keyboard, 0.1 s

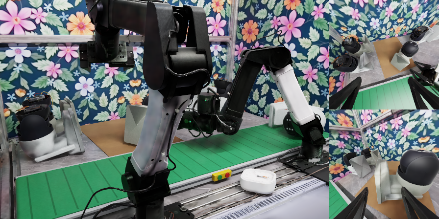R -9 285 923, -87 1 49, 49 17 86, 70. L -169 97 803, -19 58 79, 97 0 24, 96. Camera 411, 0 27 96, 100 -1 0

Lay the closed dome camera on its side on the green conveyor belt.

R> a15 r1 w5
